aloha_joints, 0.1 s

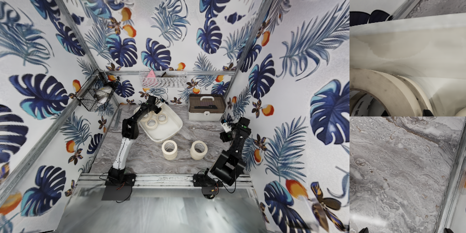R joints -36 77 67 -59 -15 -52, 265 -445 164, 42 0 -91, 28 -95 12, 64. L joints -18 153 141 -37 8 31, 628 86 69, 59 -32 -75, -69 -67 -26, 26. Camera -152 -79 891, 64 1 -77, 1 -100 0
[-0.308, 2.662, 2.463, -0.651, 0.132, 0.544, 0.28, -0.632, 1.346, 1.164, -1.025, -0.258, -0.901, 0.69]

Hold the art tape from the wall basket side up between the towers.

[-0.323, 2.621, 2.511, -0.732, 0.124, 0.536, 0.00, -0.607, 1.347, 1.178, -1.053, -0.264, -0.889, 0.75]
